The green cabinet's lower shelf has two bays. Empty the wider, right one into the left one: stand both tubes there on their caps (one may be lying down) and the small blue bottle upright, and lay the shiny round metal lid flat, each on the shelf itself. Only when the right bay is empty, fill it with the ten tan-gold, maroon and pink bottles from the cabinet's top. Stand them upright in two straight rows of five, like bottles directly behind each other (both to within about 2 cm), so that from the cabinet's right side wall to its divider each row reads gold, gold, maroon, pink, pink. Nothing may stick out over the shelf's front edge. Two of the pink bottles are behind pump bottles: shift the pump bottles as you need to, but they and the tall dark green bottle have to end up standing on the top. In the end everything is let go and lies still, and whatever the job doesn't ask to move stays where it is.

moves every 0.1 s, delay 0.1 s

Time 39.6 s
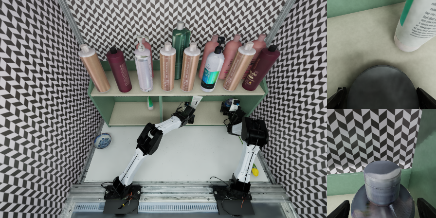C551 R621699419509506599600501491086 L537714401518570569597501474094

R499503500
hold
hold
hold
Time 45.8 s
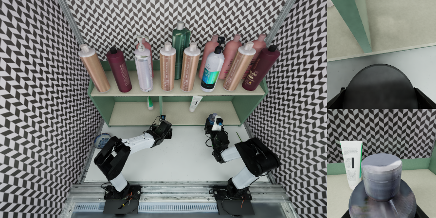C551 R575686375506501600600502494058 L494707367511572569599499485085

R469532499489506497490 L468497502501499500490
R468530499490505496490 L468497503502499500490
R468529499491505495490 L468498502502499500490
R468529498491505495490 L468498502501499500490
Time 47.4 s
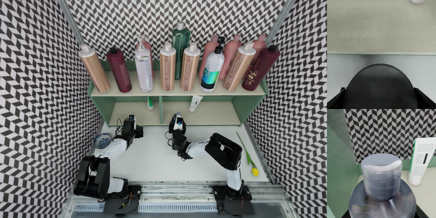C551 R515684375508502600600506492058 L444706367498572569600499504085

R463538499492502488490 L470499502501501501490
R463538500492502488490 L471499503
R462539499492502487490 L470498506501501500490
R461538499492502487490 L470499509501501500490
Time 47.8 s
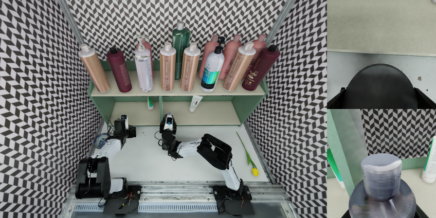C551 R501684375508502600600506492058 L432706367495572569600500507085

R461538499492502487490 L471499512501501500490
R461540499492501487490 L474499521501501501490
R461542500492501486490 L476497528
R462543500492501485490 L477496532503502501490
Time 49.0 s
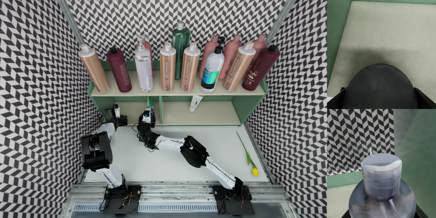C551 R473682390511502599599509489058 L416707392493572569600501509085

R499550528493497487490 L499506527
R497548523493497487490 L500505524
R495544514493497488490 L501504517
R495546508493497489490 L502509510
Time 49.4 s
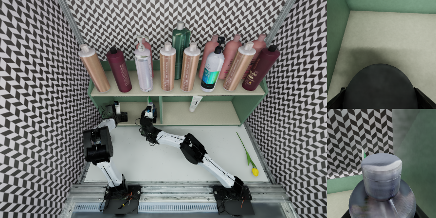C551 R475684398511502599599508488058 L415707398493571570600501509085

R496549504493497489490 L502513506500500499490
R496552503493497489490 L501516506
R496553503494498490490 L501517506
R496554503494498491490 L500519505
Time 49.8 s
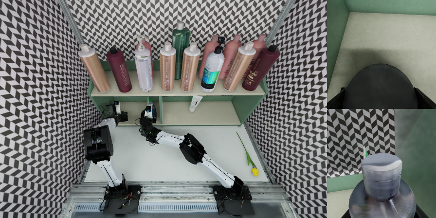C551 R474687398511502599599507489058 L415709399493571570600501509085

R496552502495498491490 L500520504
R497548502495498492490 L500518504
R497541502495498493490 L500515503
R498537502495498493490 L500512503
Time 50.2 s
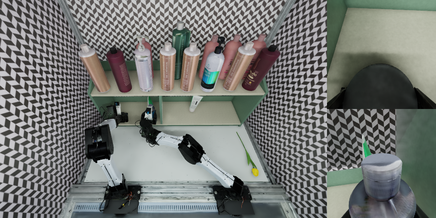C551 R474691398511503599599506489058 L415711399493571570600501509085

R498537502495498492490 L501510503
R497537502495498492490 L501510503
R497536502495498492490 L501511503
R498536502495498493490 L501510502
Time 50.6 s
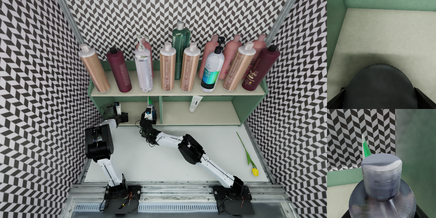C551 R474691398510503599599506489058 L415712400493571570600501508085

R498534501496498493490 L501506501
R500526501496499494490
R501515501497500495490
R502505500499500497490
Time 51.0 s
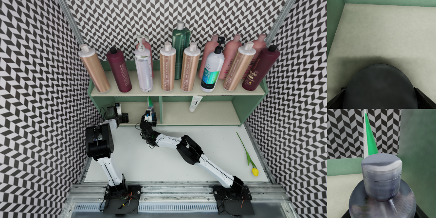C551 R473699398509505599600501491058 L415714400493571570600501509085

R501502500
R501502500
R501502500
R501502499
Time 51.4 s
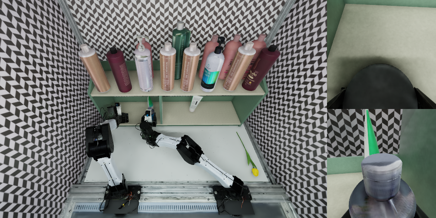C551 R473699398508505600600500492058 L415714400493571570600501509085

R501502499
R501502499
R501502500
R501502500
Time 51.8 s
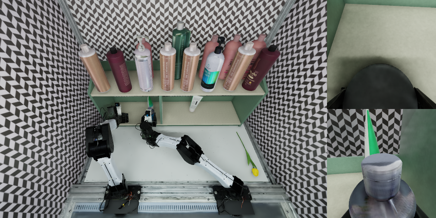C551 R472699398508505600600500492058 L415714400493571570600501509085

R501502500
R501502500
R501502500499500499525 L500500500500499500514
R500502500499500499525 L500500500500499500510
R500502499499500499522 L500500500500500500509
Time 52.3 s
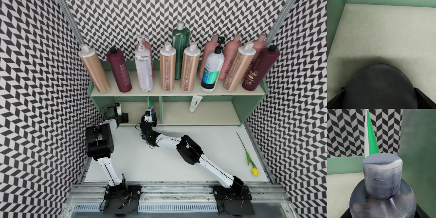C551 R473701398508506600600499492081 L415714400493571570600500509093

hold
R500497500
R500497501
R499491491 L500486494
R497486480501501503500 L501473488501500500500
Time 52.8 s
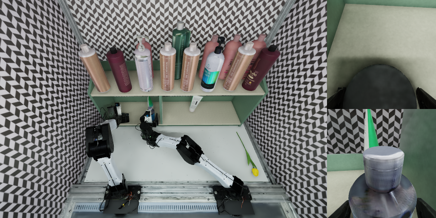C551 R473701398508506599600498492082 L415714400493571570600500509094

R497480475502501504500 L501463484
R494470464504501507500 L500458475503500500500
R495464458505502509500 L499462467504499501500
R498464455505502510500 L501478458503500500500
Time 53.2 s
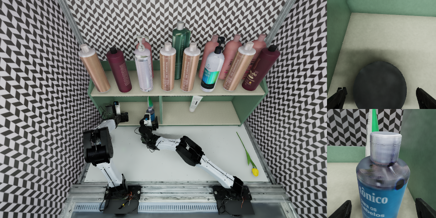C551 R472702390508508599600494493082 L416705396493569572600501509094

R500468455505502510500 L501489457
R512467463505502510500 L505492462503501500500
R523465470505502510500 L511490467504501501500
R534462484504503509500 L522487476507502501500
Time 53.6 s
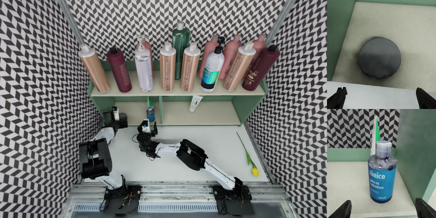C551 R473697374506507600600495495082 L418704380492570571599500510094

R539457494505503509500 L529484485509502500500
R541458501505503509500 L533483491511502500500
R542461504505502507500 L533483496511501499500
R541465503504501506500 L532483500511500499500
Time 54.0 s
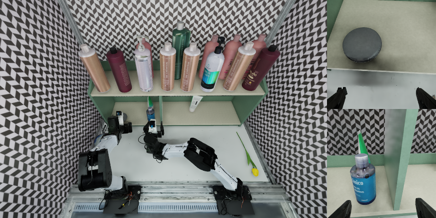C551 R484689372508505600600498492082 L428703374496566575600499505094

R538466501504500504500 L532481504512499498500
R536465499504499504500 L532481504512499498496
R535464499504498504500 L532481503512499497500
R536466499504498504500 L531480504512498497500
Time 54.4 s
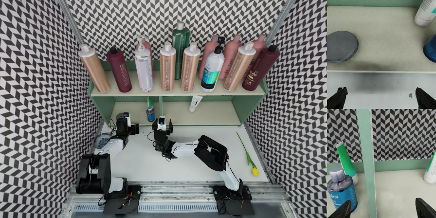C551 R500680372509503599600498491082 L442702374501560580600498501090

R536466500504498504500 L531481504512498497500
R536468500504498503500 L531483504512498497500
R535469499504498503500 L530486504511498497500
R536470499503498502500 L530487504510498498500
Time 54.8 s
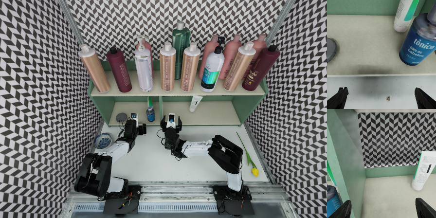C551 R511673372509502600600499491082 L454700374504554584600496498090

R536471499503498501500 L530489505510498498500
R536472499502498500500 L530491504509498498500
R535475499 L530488505510498497495
R534477498501497498500 L530484506510498497495
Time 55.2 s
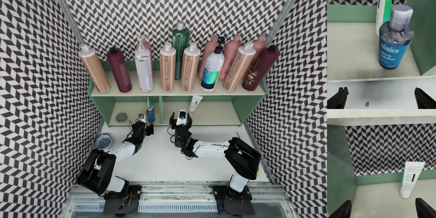C551 R526663371510500599599501490082 L468699374508547588600495494088

R534479498501497498500 L530481507511498497500
R534479498501497498500 L531479508511498497500
R534479499501497498500 L532476510512498496500
R533480499500497498500 L533474510513498496500
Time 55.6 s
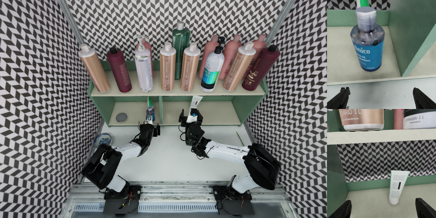C551 R539656370510498599599501490082 L479698374511541590599495491086

R533480499500497497500 L534476509512498496500
R532482498500496497500 L534477508512499496500
R531483498499496497500 L534478507511499496500
R531483499499496497500 L532479507511499496500
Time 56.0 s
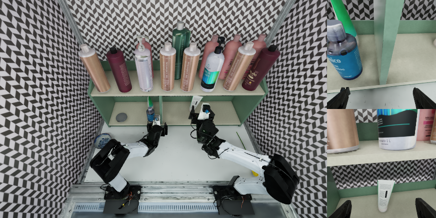C551 R551648370511496599599502489082 L490696374513535593599494488086

R530482499499496497500 L532480506511499497500
R520489500499495497500 L523482506509498497500
R518487500499495498500 L520483506508498498495
R518483500500495498500 L519482506508499498495
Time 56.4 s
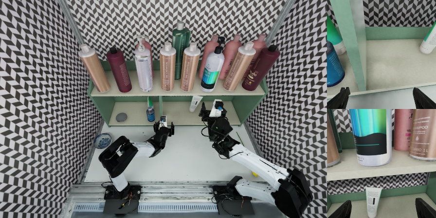C551 R563642369510495599599501490082 L501694374516527595599493486083

R525476500501496499500 L523483506508499499500
R516476499503496501500 L517486504506500499500
R517472499503495501500 L522486504507500500500
R520473499502495500500 L527485504508500500500
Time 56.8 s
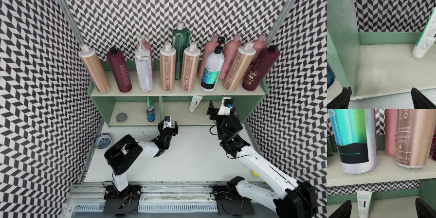C551 R572637369509495599600499490082 L507692375517523596598492484081

R529471499502496500500 L536485504509501500500
R531466498504496501500 L539485503510502500500
R528467498503494501500 L537484503510501500500
R525470499503493501500 L535484504510501500500
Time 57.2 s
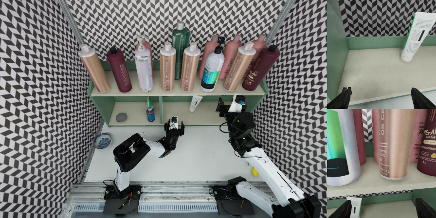C551 R584630369512494599599499488082 L518692374520517597598494481081

R526471499502493501500 L536483504510501500500
R525472500502493501500 L536484505509501500500
R525471501502493501500 L536485505509501501500
R525472502502494501500 L535486511508501502495
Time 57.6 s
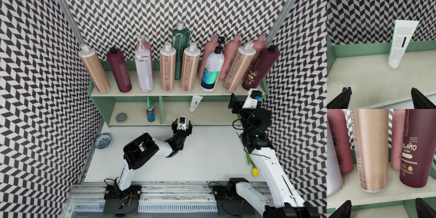C551 R598622368512492599599499488082 L532689375523508597597495477081

R527475505501494501500 L533487517508501502495
R527479507500494502500 L531489521507502502500
R527477507500494502512 L524492524505501503500
R524474507501494502512 L517494527503501504500
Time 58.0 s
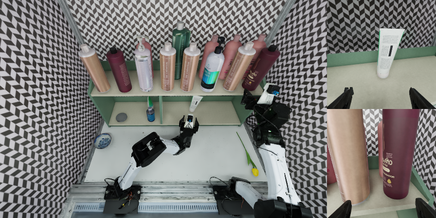C551 R611615369513492599599500487087 L543687380525501597597496476076

R518475506502495501507 L512496525502501504500
R511476509502495501500 L508499526501501504500
R507479512502495501500 L506503525500500504500
R506480514502496501500 L506504523500501504500
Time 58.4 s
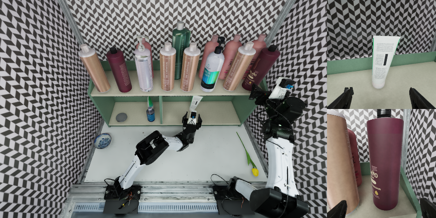C551 R617608371511491599599500489094 L546685387525499597597496475076

R507483512502498501500 L506504519500501505500
R506486509 L505503517500501504500
R505486507 L505502515500501504500
R505488506 L504502513500501504500
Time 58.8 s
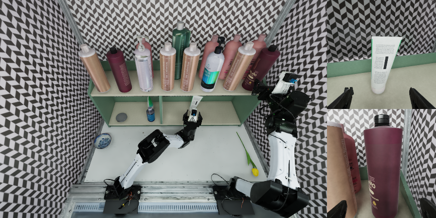C551 R619605374510490599600501490094 L548685390525499597597497475076

R504489507 L503503513499501504500
R503490508 L503503513499501504500
R503490510 L503504515499501503500
R502490509 L502504513500500503500
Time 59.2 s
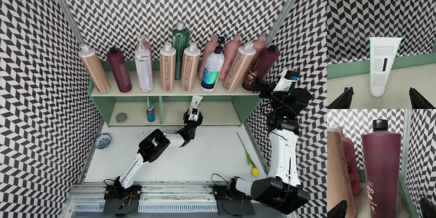C551 R620603376510490599600501490094 L549685393525499597597498475076

R501492506 L501504511500500503500
R500494504 L501503508499501503500
R500494503 L500501507500501503500
R500494503 L500500507
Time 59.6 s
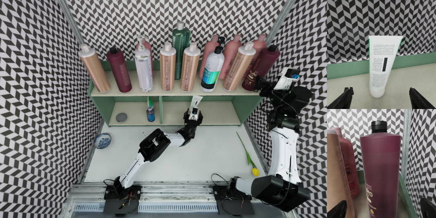C551 R621603377510490599600501490094 L550687393525500597597498475076

R499494503 L500499507
R500495503 L500500506
R500496502 L500502503
R500497501 L501503501
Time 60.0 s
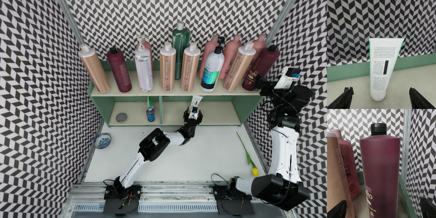C551 R621602377509490599600502491094 L549686395525499597597499475076

R499498500 L501503500
R499498500
hold
L500498500
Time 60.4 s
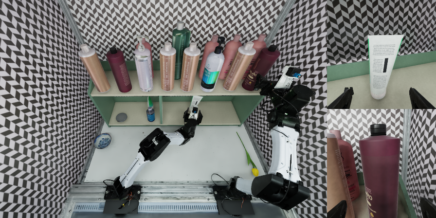C551 R621602377509490599600502491094 L550687395526500597597501474076

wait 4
R500499514 L505498514
R500499529 L510497528
R500500540 L512498538
R503503540 L508505537
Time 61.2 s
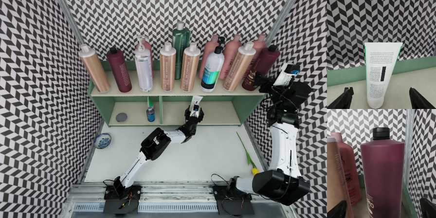C551 R620601383507489599600502493094 L552684401526497597597498474076

R505503529 L506510527497500503500
R505499521501503498500 L507512521496501503500
R504496516502503498500 L509511516496502503500
R504496515502502498500 L508508515497502502500
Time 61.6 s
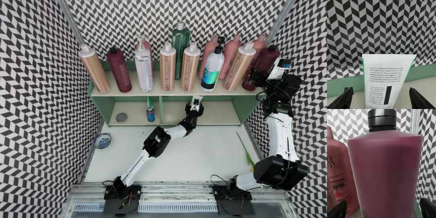C551 R621602393507490599600502493094 L554684411524498597597499476076

R503499515 L505507514
R503501513 L503508512
R503501512 L502508510
R502501508 L502508507
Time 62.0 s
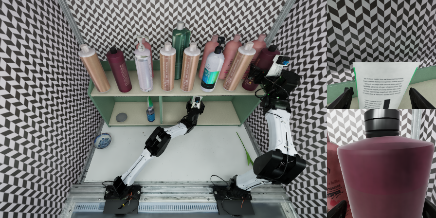C551 R621601398507489599600502493094 L556684415525499597597500475076

R502501508 L502507507
R502502509 L502506508
R503503510 L502505508
R503504508499503499500 L501506506
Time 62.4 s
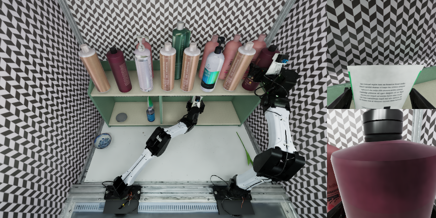C551 R621600400507488599600502494094 L557685418526499597597500474076

R502504505499503499500 L500506503
R502503502 L500506501
R502502501 L500505501
R502502501 L500504500
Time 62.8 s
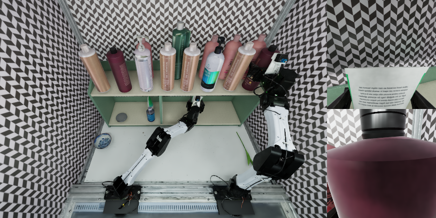C551 R621601401507488599600502493094 L557685418526500597597501474076

R502502501 L500504501
R502502501 L500504501
R501502501 L500503501
R501502501 L500502500
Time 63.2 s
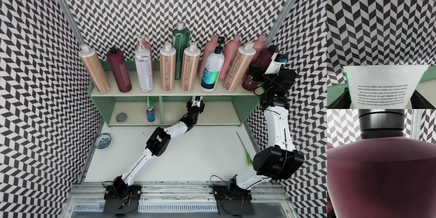C551 R622601401509488599600501491094 L557686418526501597597501474076

R500502501
R500502501 L500498500
R500502501 L500498500
R500502501 L500498500
R500502501 L500498500
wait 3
R500501500499499500460 L499499500501500500460
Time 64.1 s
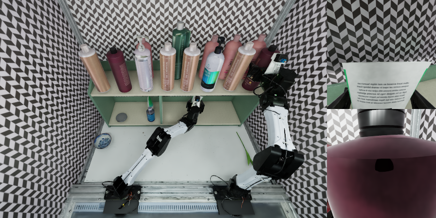C551 R622601401509488599600501491094 L557687418526501597597500474076

R500501500499499500460 L499499500500500500460
R498501500499499500460 L500499500500500500460
R498501500499499500460 L500499500500500500460
R499501500499499500460 L500499500500500500460
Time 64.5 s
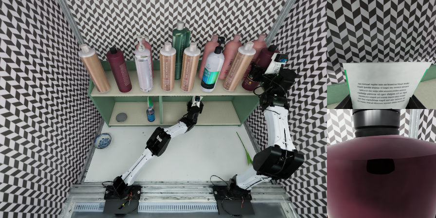C551 R623601401510488599599501490077 L557687418526501597597500474060

L500499500500500500460
R498487500 L499485499
R498473500 L499471499
R498474499 L499472499
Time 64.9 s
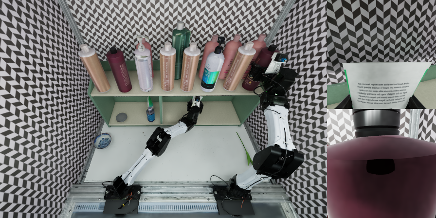C551 R623601402510491599599501490077 L557687418526501597597500474060

R498475494504499500490 L499473499
R497474490507500499490 L498473499
R497474490508500499490 L498473498502499498490
R497474490508500499490 L498473498503499497490
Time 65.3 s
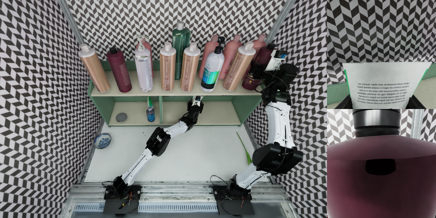C551 R623601404509496599600501491077 L557687419526504596597502474060

R497474489508500499490 L498473498503499497490
R497474490508500499490 L498473498503499497490
R497475490508500499490 L498474498503500497490
R497475490508500499490 L498475499503500496490
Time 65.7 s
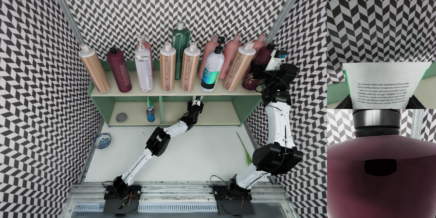C551 R623601404509496599600501491077 L557686418526505596596503474060

R497476490508500499490 L499476499504500496490
R497476491508500499490 L500484499503500497490
R497476491507500498490 L500492500502500498490
R497477491507500498490
